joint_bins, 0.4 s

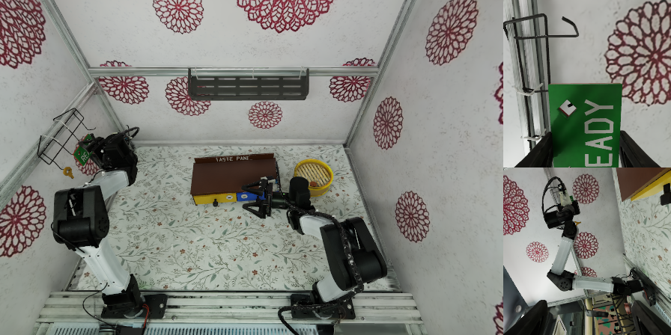R joints 15 90 35 48 -66 101, 291 -59 219, 13 99 -4, -26 0 -97, 78. L joints 8 110 73 37 -65 92, 459 525 279, 29 96 -1, -4 0 -100, 60. Camera -139 -87 894, 64 1 -77, 0 -100 -1

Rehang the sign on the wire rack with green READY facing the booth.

128 128 128 128 128 128 217 131 131 128 130 131 128 138
